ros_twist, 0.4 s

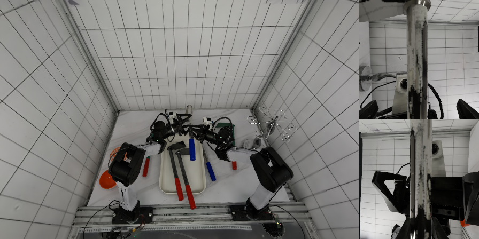R 366 -6 256, 40 90 15, 3 15 -99, 21. L 416 -5 257, 41 -90 14, -2 14 99, 91. Camera -106 59 896, 64 -1 -77, -2 -100 -1

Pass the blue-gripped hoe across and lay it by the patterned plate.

right_twist: {linear: {x: 0.001, y: 0.000, z: 0.001}, angular: {x: 0.00, y: -0.01, z: 0.00}}
right_gripper: {position: 0.000}
left_twist: {linear: {x: 0.000, y: -0.005, z: 0.001}, angular: {x: 0.00, y: -0.02, z: 0.00}}
left_gripper: {position: 0.031}
